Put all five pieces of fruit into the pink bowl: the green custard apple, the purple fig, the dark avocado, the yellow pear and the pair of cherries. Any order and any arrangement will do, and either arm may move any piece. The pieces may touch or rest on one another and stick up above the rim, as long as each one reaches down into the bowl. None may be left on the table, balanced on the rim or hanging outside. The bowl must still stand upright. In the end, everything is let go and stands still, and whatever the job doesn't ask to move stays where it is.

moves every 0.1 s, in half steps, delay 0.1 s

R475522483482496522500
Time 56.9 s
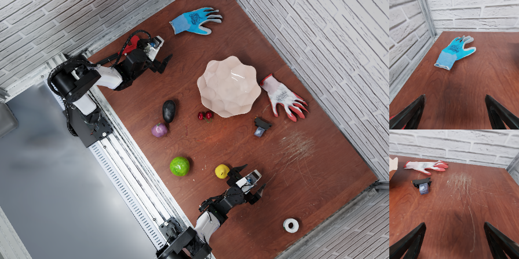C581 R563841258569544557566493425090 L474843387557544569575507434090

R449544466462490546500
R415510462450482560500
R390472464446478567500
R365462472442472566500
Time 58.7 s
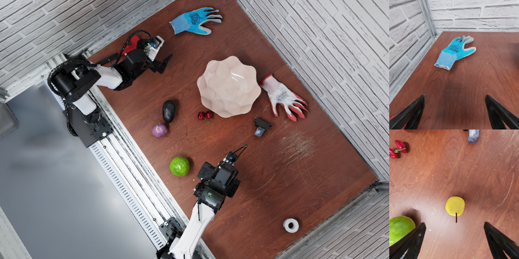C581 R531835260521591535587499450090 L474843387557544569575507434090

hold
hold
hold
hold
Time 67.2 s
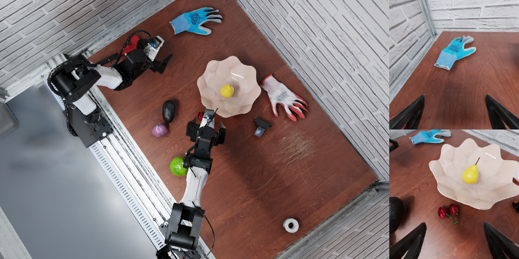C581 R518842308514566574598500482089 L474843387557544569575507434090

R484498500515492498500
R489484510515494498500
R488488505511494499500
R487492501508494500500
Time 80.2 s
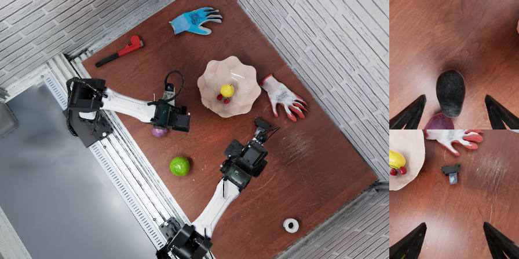C581 R555827278529588538580500440089 L481849324508591541599498484090

L496554509501508502500
L500526506
L498514508500502500500
L496510507
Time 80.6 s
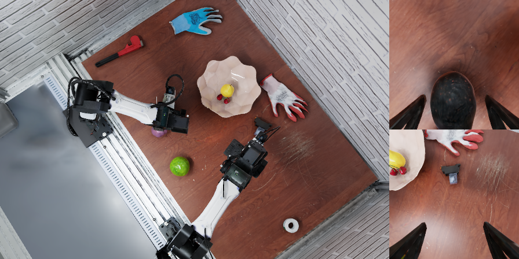C581 R555827278529588538580500440089 L480856324509591541598500480090

L496508507
L495508505
L495508505
L495508505500500502460
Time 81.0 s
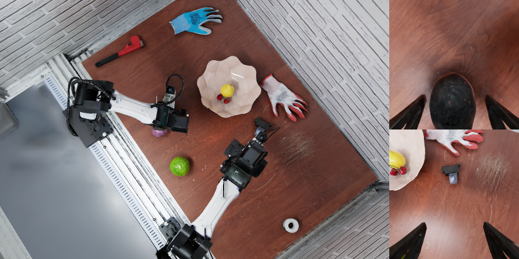C581 R555827278529588538580500440089 L480856324509591541598500480090

L495508503500500502460
L498504501500500502475
L498504500500500502494
L498502500500500502495
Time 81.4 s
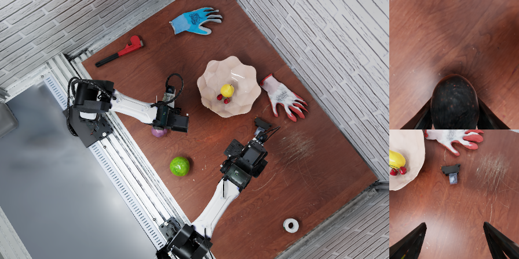C581 R555827278529588538580500440089 L480857325508591541598500480054

L498502500500500502495
L487484503502502509506
L474464504502506517500
L490416508504522517500
L510372511503536513500
L569346520502554499500
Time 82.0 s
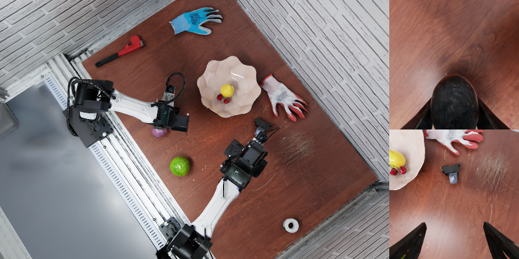C581 R555827278528588538580500440089 L478853326503591541596508475053

L608342529502568490500
L640384544503576488500
L654424551505580489500
L664468554505578489500
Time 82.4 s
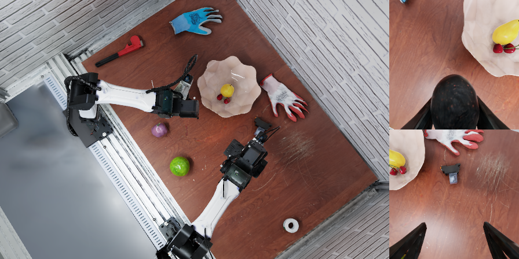C581 R555827278528588538580500440089 L495832332520589540586503449053

L673492552505576487500
L664512546502564482500
L655522541502552478500
L615536527499534479500
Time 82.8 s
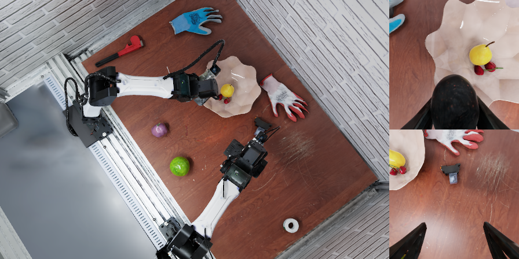C581 R555827278528588538580500440089 L516837344530589534568505426053

L583544515499520481500
L552530499498510485500
L535516492497506487500
L523504489497504489500
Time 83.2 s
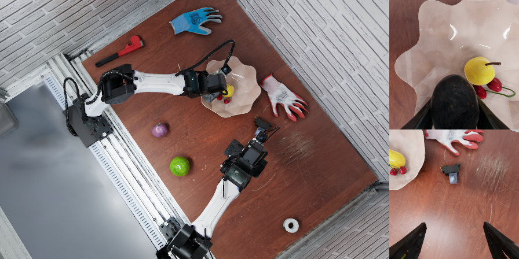C581 R555827278529588538580500440089 L524847348534589531561504421053

L519496490496504491500
L519492490496504491517
L521490491496502491517
L521490491496502491512
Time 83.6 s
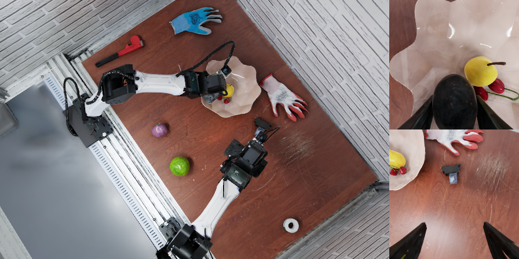C581 R555827278529588538580500440089 L524848348534589531561505421063

L521490491496502491500
L521490491497502489500
L519490490496502491500
L515490491496502491500
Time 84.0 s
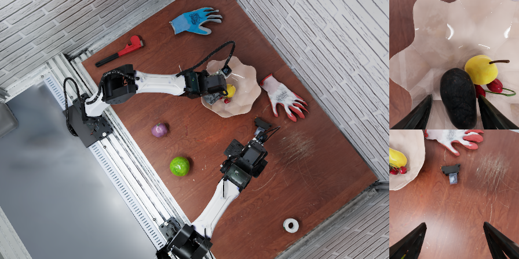C581 R555827278529588538580500440089 L525848348536588530560503420069

L510494494
L505494497
L500496498
hold
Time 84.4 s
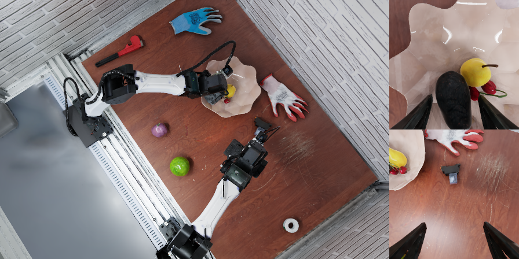C581 R555827278529588538580500440089 L527847347539588529560500420069

L498498501
L496498501
L496496501
L498496500
L500494500
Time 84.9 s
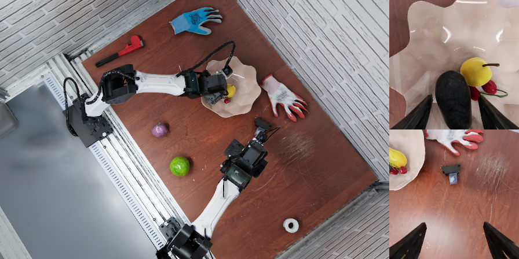C581 R555827278529588538580500440089 L527848347538588529560500420069

L500494500
L500494500
L500494502
L500494502
L500494500
L500494500
L500494500
L500494500
L500494500
L500494500
L500496502
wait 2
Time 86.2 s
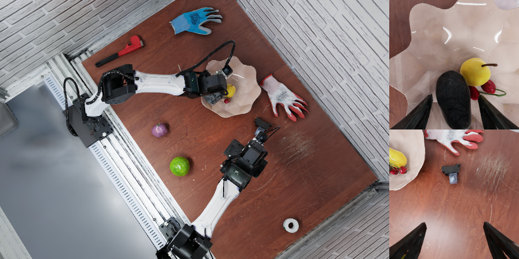C581 R555827278529588538580500440089 L527847347539588529560500420069

hold
L490484491501500504500
L481468485500498506500
L467444442501510504500
L460424399500524500500
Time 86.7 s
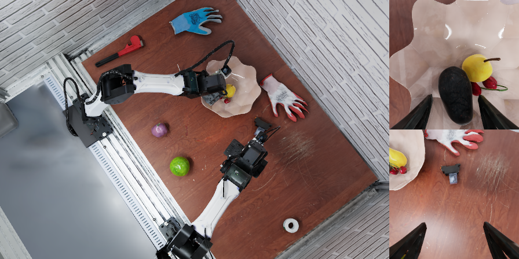C581 R555827278529588538580500440089 L524846346536589528560501420069

L448432355500550500500
L436456335500568502500
L425490332500582508500
L420510335499590512500
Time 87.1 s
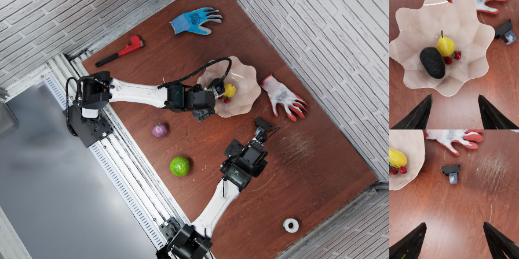C581 R555827278529588538580500440089 L516833324545588518539499408069

L424514336499594510500
L424512334500594508500
L426512335500590506521
L428514335500586506521
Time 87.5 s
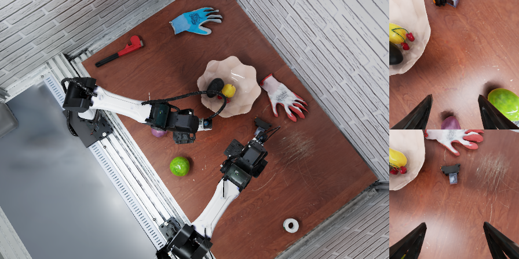C581 R555827278529588538580500440089 L503833298544590498495500400074

L435522349501572504512
L440530363501560504500
L454538406501542504500
L470542441501528504500
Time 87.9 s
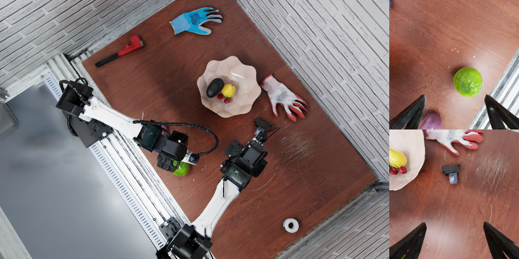C581 R555827278529588538580500440089 L492835274538591483459500409089

L486538474501514504500
L497532489501508502500
L504524493
L504522493
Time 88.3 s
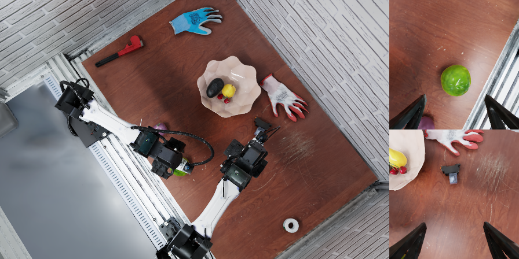C581 R555827278529588538580500440089 L489837270537591480453500412089

L502522492
L502524492
L501522494
L499518496
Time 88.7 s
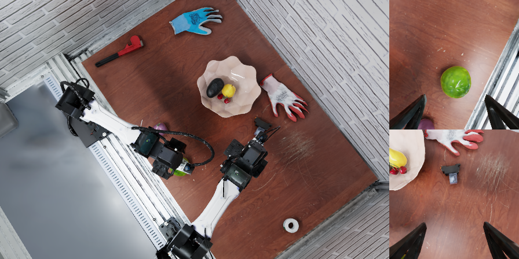C581 R555827278529588538580500440089 L489838269537591480452500412089

L499508498
hold
hold
hold
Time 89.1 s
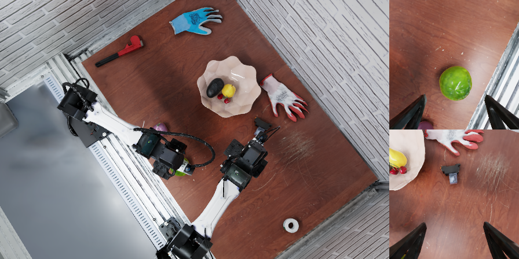C581 R555827278529588538580500440089 L489840269536591480451501413089

hold
L515514491497500497500
L529528483494500492500
L534558482496500493500
L529580485
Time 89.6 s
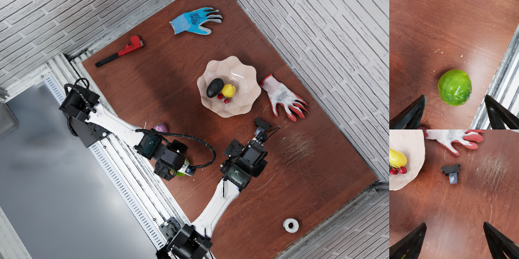C581 R555827278529588538580500440089 L491843268537591479451500413089

L518572492499498498500
L511552497500498500500
L509518498
L509502498499498498500
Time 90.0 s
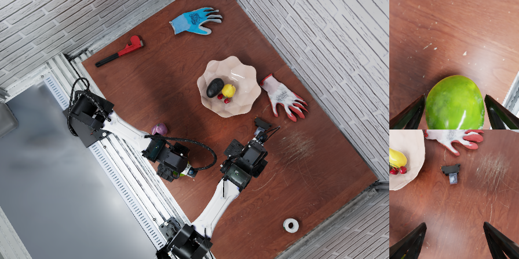C581 R555827278529588538580500440089 L492855267534592480450500413089

L506498501
hold
hold
hold
L504500501500498500477
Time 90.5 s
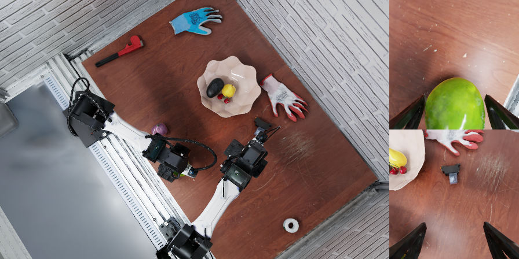C581 R555827278529588538580500440089 L492855267535591480450500413089

L504500501500498500477
L504500501500498500486
L504498501500498500492
L502498500500500500492
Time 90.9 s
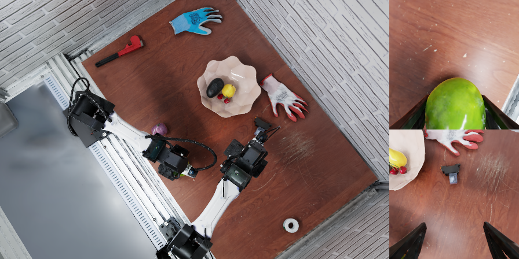C581 R555827278529588538580500440089 L492855267535591480450500413074

L502498500500500500493
L489486510504498507506
L475472516507496512500
L475422518507490512500
L479372519506482508500
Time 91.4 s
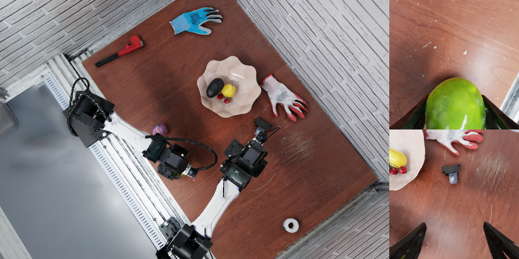C581 R555827278529588538580500440089 L491855268531593482451499413074

L509328521498478493500
L531310524494476482500
L558364564495472480500
L582420601496470483500
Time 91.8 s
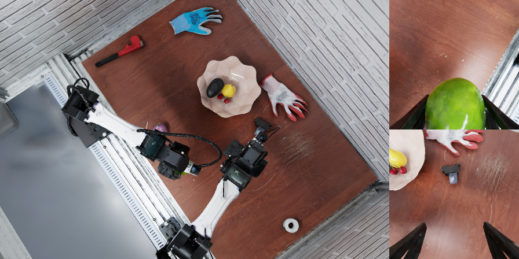C581 R555827278529588538580500440089 L495831268537591481458498409074

L594470641500462485500
L599482649500460485500
L605486638500460484500
L609484633500462484500
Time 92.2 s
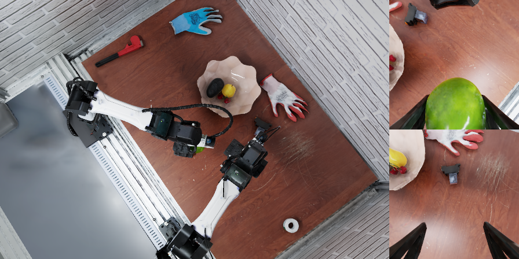C581 R555827278529588538580500440089 L509826290545589489480498402074

L610482635501460482500
L609480639502458482500
L606482642504458483500
L604484642504458484500
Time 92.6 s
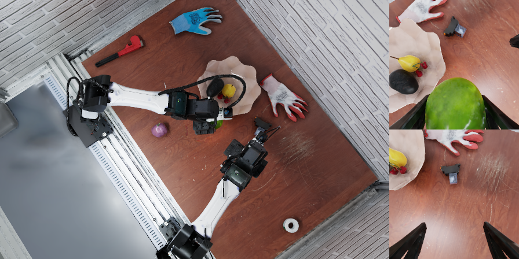C581 R555827278529588538580500440089 L526827312551586500502499400074

L600488641505458487500
L598488642505458489500
L601486639506462485500
L603486638507464481500
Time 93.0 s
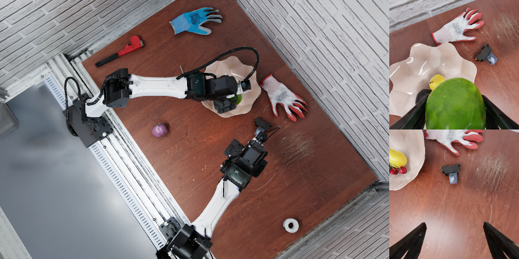C581 R555827278529588538580500440089 L544827334555582512523499403074

L583524605507468479500
L561564575507470479500
L524594535505480489500
L511602513503488495500
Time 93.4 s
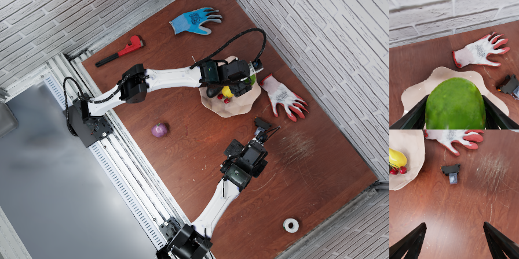C581 R555827278529588538580500440089 L556833351559577523538499407074

L503578505502494499500
L503550503502496499500
L505518503503496497500
L503504503503498497500
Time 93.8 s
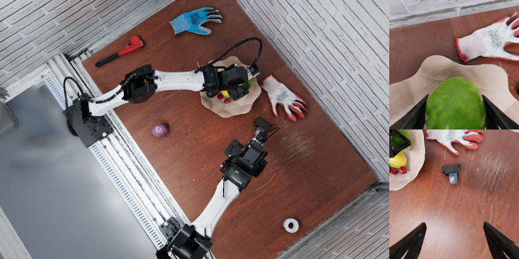C581 R555827278529588538580500440089 L555847351556579524540499408074

hold
L500504502
hold
hold
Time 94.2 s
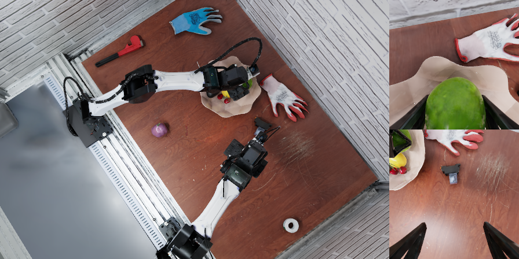C581 R555827278529588538580500440089 L555847351557579524540499408074

L501500502504498499517
L501498502502498499517
L500498500502498499511
hold
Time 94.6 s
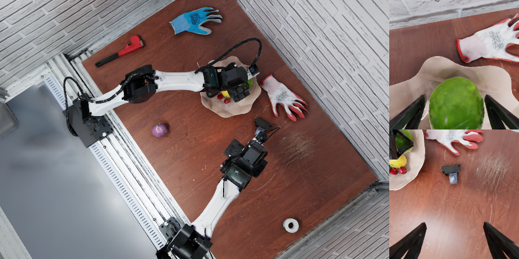C581 R555827278529588538580500440089 L555848352557578525541500409089

hold
L500496498
L502494500
L500494500
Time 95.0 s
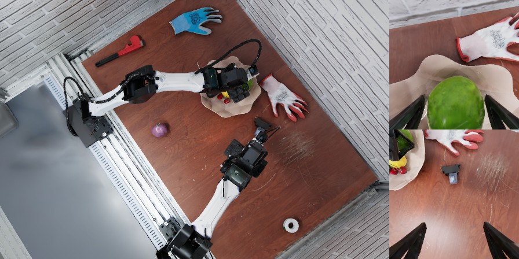C581 R555827278529588538580500440089 L555848351557578526541500409089

L502494500
L502494500
L502494500
L500494500
L500494500
L500496500
L500496500
L500496500
L500496500
L500496500
L500496500
L500496500
L500496500
L500496500
L500496500
L500496500
L500496500
L500496500
hold
L492478498
L485460494500500502500
L448434470
L412414449498504501500
L372424426497508505500
L361438415496512507500
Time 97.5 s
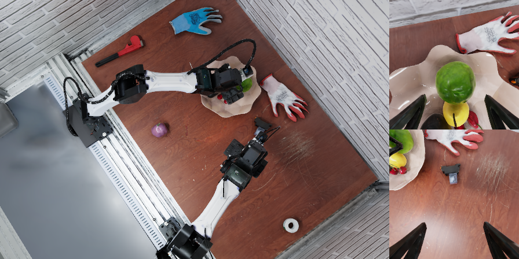C581 R555827278529588538580500440089 L545840347555579525540500408089

L352470415495514513500
L348496416493514519500
L342512415492516523500
L338516414492516525500
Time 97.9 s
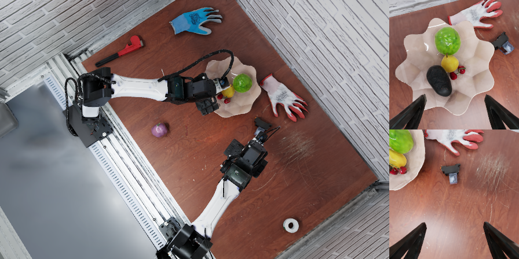C581 R555827278529588538580500440089 L521831333554582520533501406089

L336518413492514525500
L336518415492512525500
L339526418492510523500
L340530422492508523500
